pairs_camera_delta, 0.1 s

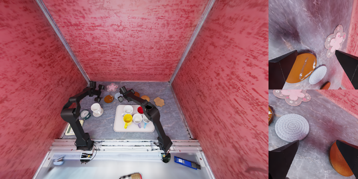R -97 62 902, -18 -3 98, 84 -53 14, 86. L -365 50 916, 19 15 97, 25 -96 10, 86. Camera 795, 1 -64 -77

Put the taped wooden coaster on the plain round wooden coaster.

R: position x=-61 y=+3 z=-6 rotation rx=+6.8 ry=-4.5 rz=-9.7 | L: position x=-7 y=-5 z=-3 rotation rx=+4.0 ry=+2.9 rz=-8.9 grip=-1
